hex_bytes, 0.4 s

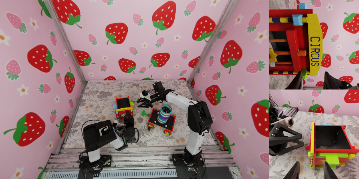R 42 674 461, -92 35 -18, -19 -1 98, 41. L -39 719 400, -15 0 99, 1 -100 1, 36. Camera 863, 1 74 67, 100 -1 0

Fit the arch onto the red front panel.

8008008008008008009347FC8018008008008009D5
